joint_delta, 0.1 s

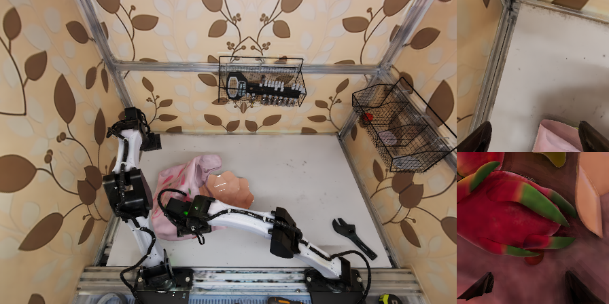R joints 74 145 138 -69 4 61, 162 213 80, 14 21 -97, 22 -96 -17, 75. L joints 14 116 110 -57 0 0, 478 429 188, 44 11 -89, 25 -97 0, 86. Camera -140 83 917, 63 -1 -77, 0 -100 1

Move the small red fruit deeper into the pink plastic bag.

R499547485546503492492 L500500500500500500501
